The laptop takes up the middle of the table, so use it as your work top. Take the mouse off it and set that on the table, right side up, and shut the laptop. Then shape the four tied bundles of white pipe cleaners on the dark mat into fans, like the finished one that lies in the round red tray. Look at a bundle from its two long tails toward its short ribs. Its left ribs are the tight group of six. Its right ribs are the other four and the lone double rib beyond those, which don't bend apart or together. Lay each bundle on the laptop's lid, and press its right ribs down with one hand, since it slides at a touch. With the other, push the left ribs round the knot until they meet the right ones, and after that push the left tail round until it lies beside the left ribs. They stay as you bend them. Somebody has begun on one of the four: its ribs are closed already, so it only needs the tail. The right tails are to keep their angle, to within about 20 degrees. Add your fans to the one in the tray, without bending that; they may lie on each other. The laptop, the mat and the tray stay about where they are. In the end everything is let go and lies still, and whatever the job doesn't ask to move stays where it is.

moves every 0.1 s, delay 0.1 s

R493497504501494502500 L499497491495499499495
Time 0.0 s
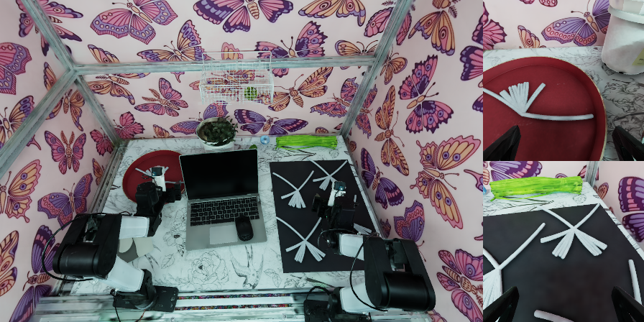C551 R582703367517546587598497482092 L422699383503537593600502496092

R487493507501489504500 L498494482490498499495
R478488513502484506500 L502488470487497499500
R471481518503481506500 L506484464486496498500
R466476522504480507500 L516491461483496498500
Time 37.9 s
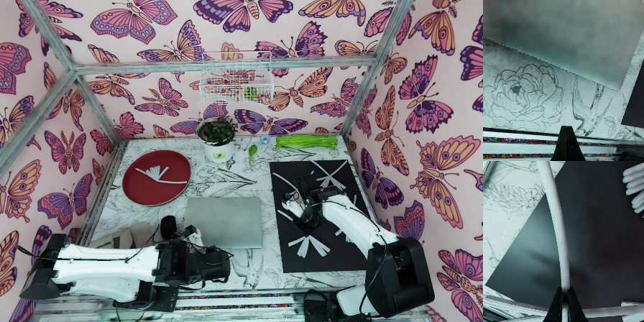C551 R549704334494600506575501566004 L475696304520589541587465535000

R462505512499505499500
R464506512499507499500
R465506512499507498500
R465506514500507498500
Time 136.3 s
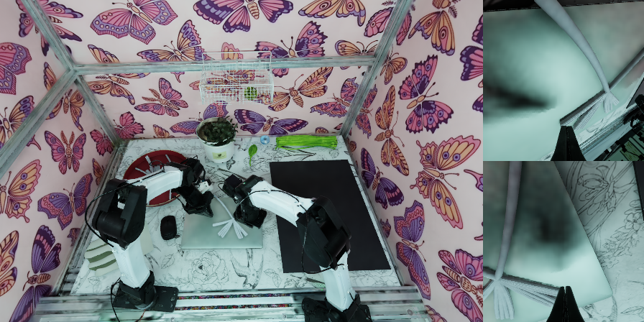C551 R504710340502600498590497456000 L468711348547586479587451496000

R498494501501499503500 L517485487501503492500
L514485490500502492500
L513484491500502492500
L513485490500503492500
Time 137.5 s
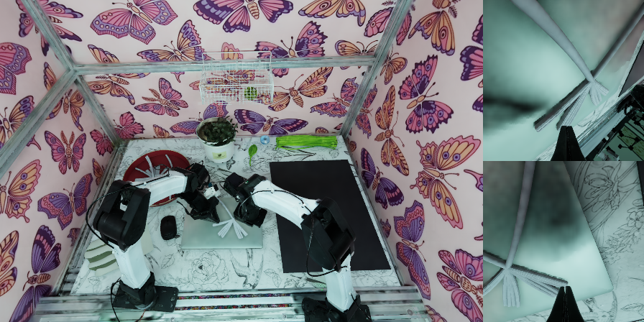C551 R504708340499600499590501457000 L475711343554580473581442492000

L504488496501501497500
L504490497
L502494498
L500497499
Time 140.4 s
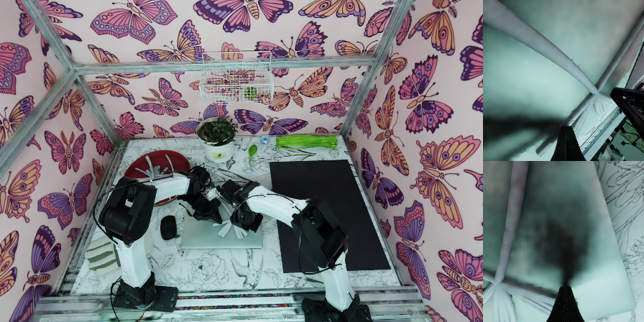C551 R500716338498600499590501457000 L477715344558577474577437488000

R475504486 L495513496498501505500
R473504490 L494513496499501506500
R476502495 L494513497499501506500
R481502496 L494514497500501506500
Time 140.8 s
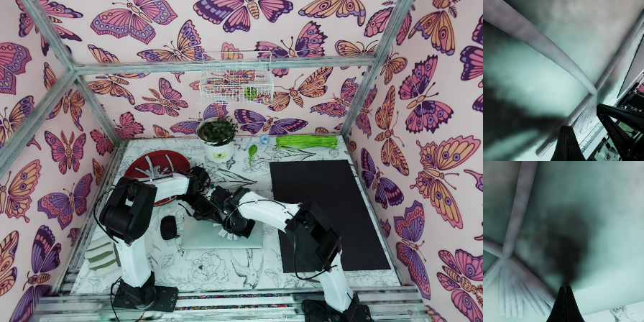C551 R494717334499600499590501457000 L477715344560575473576436490000

R490500497 L494513497500501506500
R493499497 L494513497499501506500
R498486499 L493514497499501506500
R503474501 L493514497499501506500
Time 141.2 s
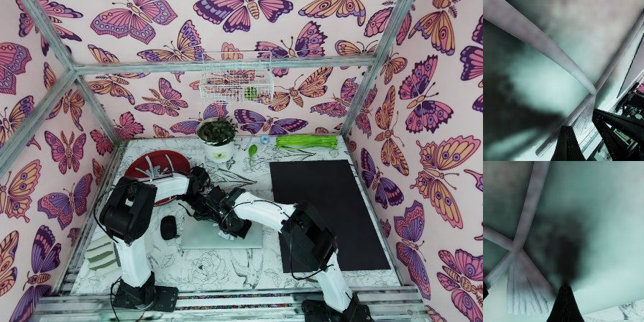C551 R491716334499600500590500456000 L477715344560575473576436490000

R505474513500500502500 L494513497500501506500
R506477524501500503500 L494513497500501506500
R506481535502500505500 L493514497500501506500
R504485540502499505500 L493514497499501506500
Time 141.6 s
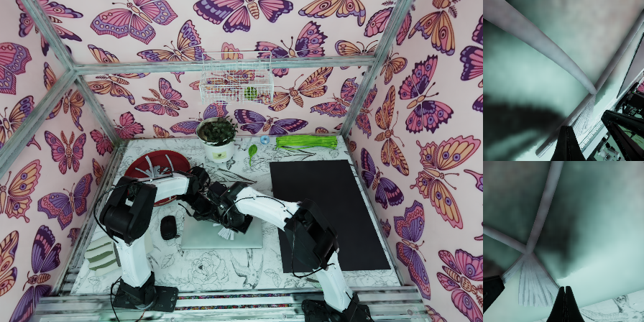C551 R492712339498600500589502454000 L477715344560575473576435490000

R503492541501497504500 L493513496499501506500
R502499540499496503500 L493513496499501506500
R503504538498495503500 L494513496499501506500
R503505537498495503500 L494513497500501506500
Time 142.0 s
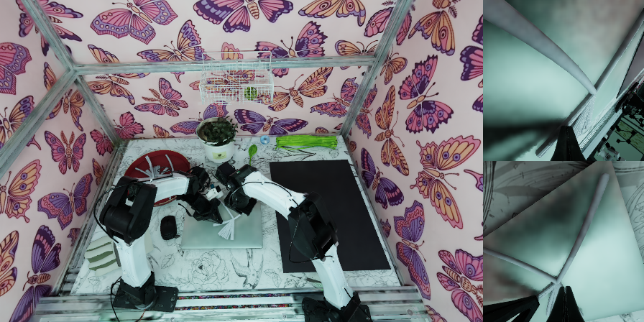C551 R494708354493600505588508452000 L477715344560575473576435490000

R501504529499495503500 L494514497500501506500
R500503523499495504500 L493513497499501506500
R500511510498496503500 L493513496499501507500
R498518501498496502500 L493513496499501507500
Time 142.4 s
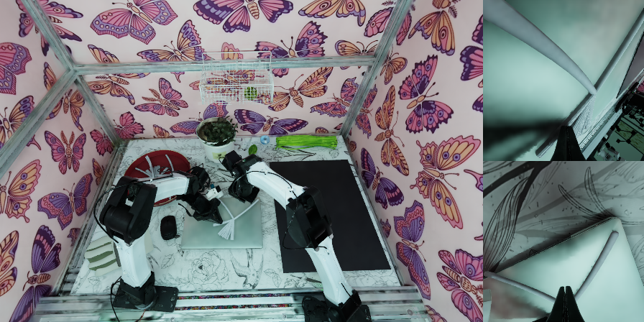C551 R497709366491599506588511453000 L477715344560575473576435490000

R496522497498496501500 L494513497500501506500
R496524496498497501500 L494514497500501506500
R495518498499497502500 L493513497500501506500
R496513499499497502500 L493513497499501506500
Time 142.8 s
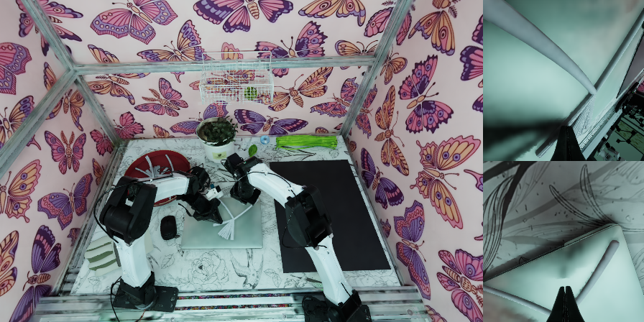C551 R498714365492600504588509454000 L477715344560575473576435490000

R500509496 L493513496499501507500
R504507494499498501500 L494513497499501506500
R510505486498498499500 L494514497500501506500
R500500500500500500500 L500500500500500500500
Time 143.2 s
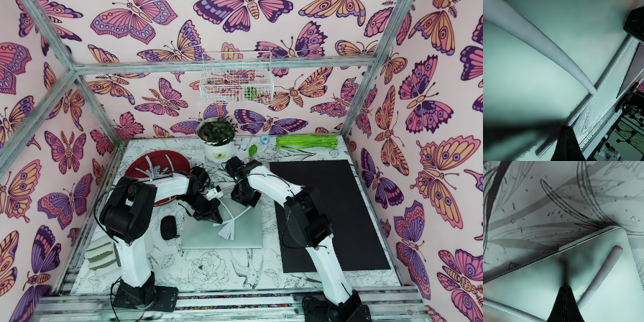C551 R499717364492600504589509455000 L477715344560575473576435490000

R500500500
R498500503
R498501502
R498501503
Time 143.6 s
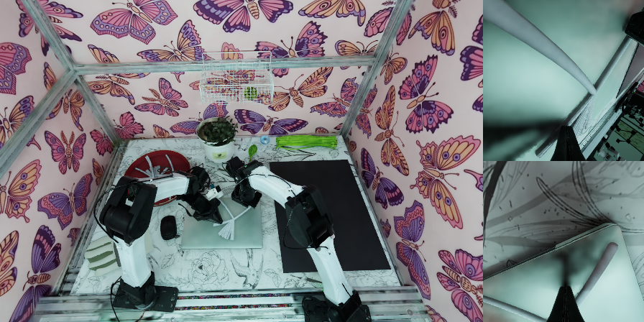C551 R499716363492600504589509455000 L477715344561575473575435490000

R498501503
R498500503500498501500 L497506499500501503500
R499500502500497501500 L495512498500501506500
R502501499499496501500 L494513498500501507500
R503501496499497500500 L494514497500501507500
